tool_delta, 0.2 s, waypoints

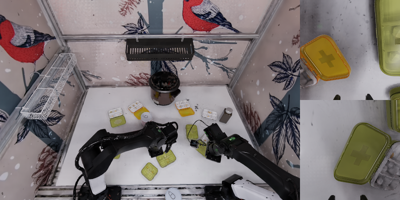R 308 798 316, 4 96 26, 32 -26 91, 25. L 10 806 337, -9 97 21, 29 22 -93, 24. Camera 872, 0 76 65, 100 1 0

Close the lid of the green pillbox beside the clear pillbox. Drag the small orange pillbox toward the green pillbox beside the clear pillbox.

R493486506501499489499 L503493508502499505499
